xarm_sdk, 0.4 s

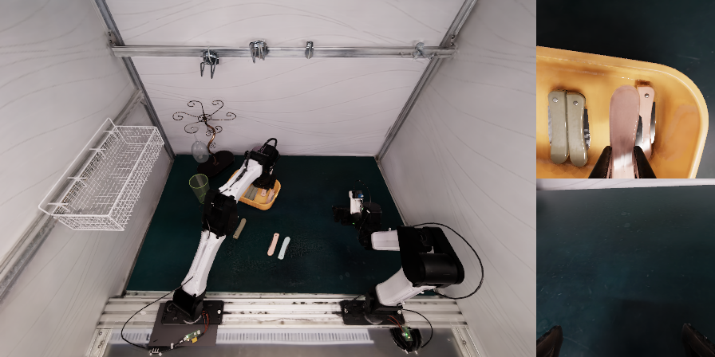R 386 -284 60, 85 17 -50, 14 -99 -10, 94. L 485 64 80, 25 -8 -97, -29 -96 0, 19. Camera -121 56 872, 64 -1 -77, 0 -100 1
right.set_servo_cartesian([386.4, -283.7, 59.6, -168.3, -59.6, -2.3])
right.set_gripper_position(850)
left.set_servo_cartesian([485.5, 63.8, 79.9, 179.9, -15.1, -17.1])
left.set_gripper_position(174)

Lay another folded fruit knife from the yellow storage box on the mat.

right.set_servo_cartesian([386.5, -283.7, 59.7, -168.3, -59.6, -2.2])
left.set_servo_cartesian([436.0, 66.6, 120.7, 180.2, -14.3, -17.7])
left.set_gripper_position(110)
